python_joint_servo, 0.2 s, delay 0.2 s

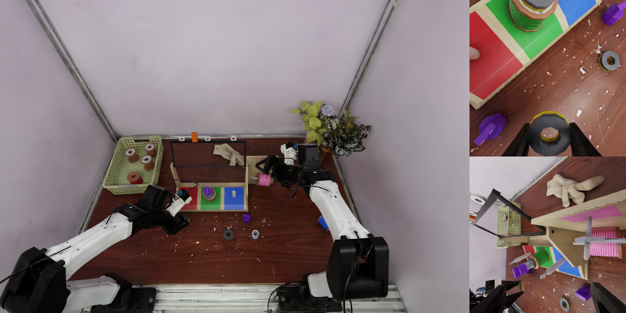R joints 4 81 63 -26 -37 34, 375 -181 221, 52 63 -58, 1 -68 -73, 86. L joints -25 73 40 -29 16 11, 244 135 91, 29 -45 -85, -68 -72 15, 39. Camera -112 -68 900, 63 0 -77, -1 -100 -1
right.servo_j([0.074, 1.420, 1.107, -0.456, -0.653, 0.587])
right.gripper.move(0.086)
left.servo_j([-0.444, 1.282, 0.705, -0.504, 0.272, 0.193])
left.gripper.move(0.039)

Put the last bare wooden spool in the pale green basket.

right.servo_j([-0.027, 1.469, 1.203, -0.724, -0.515, 0.257])
left.servo_j([-0.550, 1.415, 0.710, -0.548, 0.059, 0.152])
left.gripper.move(0.000)
